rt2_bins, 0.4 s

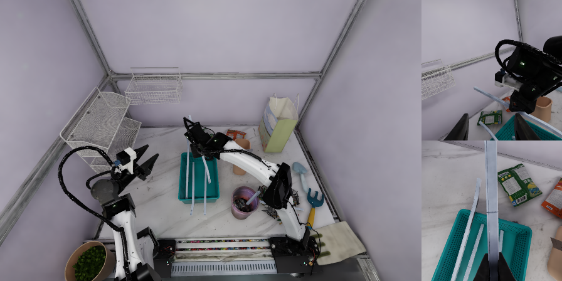R 385 96 221, 63 20 -75, 32 -95 1, 9. L 251 265 373, 74 -65 18, -61 -76 -22, 45. Camera -127 53 877, 65 -1 -76, -2 -100 0

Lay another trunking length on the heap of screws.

0 113 98 132 115 111 212 234 128 128 128 128 128 128 128
